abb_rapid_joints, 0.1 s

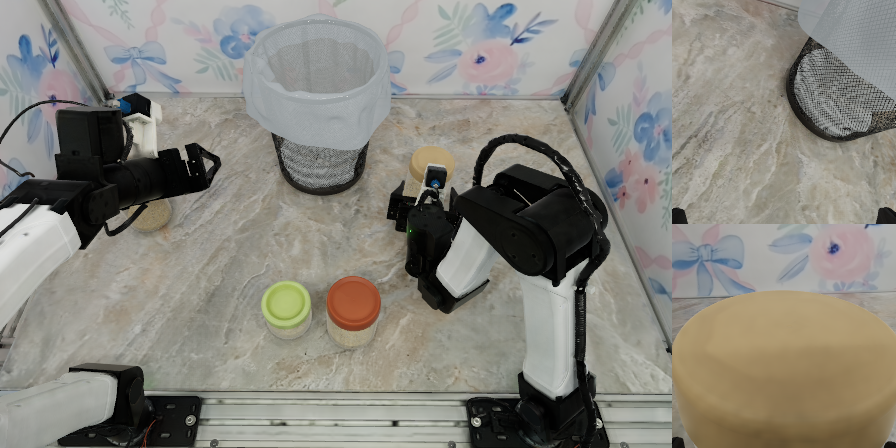R joints 33 120 31 77 43 7, 406 -179 60, 97 -18 -15, -18 -98 1, 92. L joints -4 64 48 -20 16 -16, 343 233 193, 74 -34 -58, -11 -91 39, 94. Camera -121 -1 714, 56 0 -83, 1 -100 0
T_ROB_R: MoveAbsJ [33.0,119.5,31.1,77.3,42.8,7.4], vmax, fine, tool0;
T_ROB_R: g_MoveTo 92.4;
T_ROB_L: MoveAbsJ [-4.0,64.3,47.5,-20.0,15.9,-16.5], vmax, fine, tool0;
T_ROB_L: g_MoveTo 93.6;

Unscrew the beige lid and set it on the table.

T_ROB_R: MoveAbsJ [30.4,122.9,34.4,80.0,39.9,4.6], vmax, fine, tool0;
T_ROB_R: g_MoveTo 93.4;
